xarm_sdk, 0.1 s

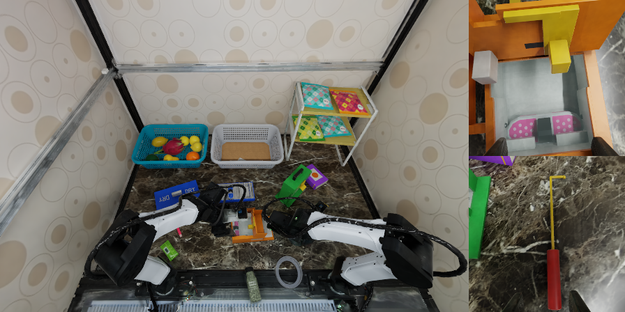R 193 -222 79, 50 -46 -73, -70 -71 -3, 38. L 191 66 60, -2 -59 -80, -100 3 1, 65. Camera -122 65 875, 64 0 -77, 0 -100 0
right.set_servo_cartesian([193.1, -221.9, 78.9, -177.6, -43.0, -46.0])
right.set_gripper_position(345)
left.set_servo_cartesian([191.3, 66.3, 59.9, 179.6, -36.4, -91.5])
left.set_gripper_position(590)

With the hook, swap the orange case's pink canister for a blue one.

right.set_servo_cartesian([193.0, -230.3, 81.9, -180.5, -45.7, -43.6])
right.set_gripper_position(350)
left.set_servo_cartesian([190.1, 69.9, 57.1, 179.4, -34.8, -91.4])
left.set_gripper_position(601)
